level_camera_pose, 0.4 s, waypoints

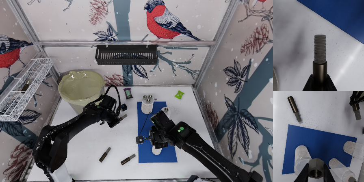R 80 696 299, -33 89 30, -17 -37 91, 26. L -121 788 448, 34 90 27, 57 3 -82, 21. Camera 894, 0 75 67, 100 0 0
R520674325467589530483463591026 L470697362534590527557503418021

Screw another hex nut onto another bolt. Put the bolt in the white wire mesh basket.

R494660331427549548474416547000 L458665349560573532490546412000
